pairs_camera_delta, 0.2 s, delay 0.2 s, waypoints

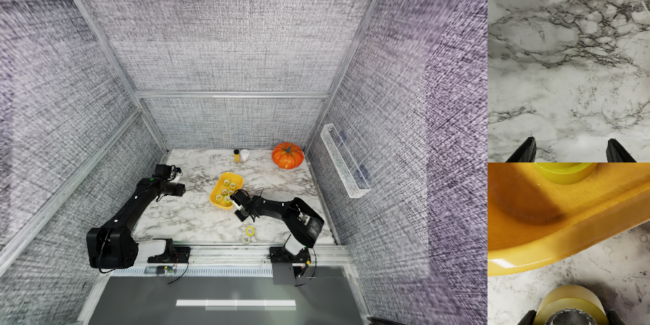R -9 300 869, -22 44 87, 72 -53 45, 48. L -366 159 835, 6 28 96, 99 11 -9, 56. Camera 878, 0 -65 -76

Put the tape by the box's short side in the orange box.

R: position x=-7 y=-47 z=-47 rotation rx=+0.3 ry=+0.0 rz=+0.2 grip=-13 | L: rotation rx=+0.0 ry=+0.0 rz=+0.4 grip=-1
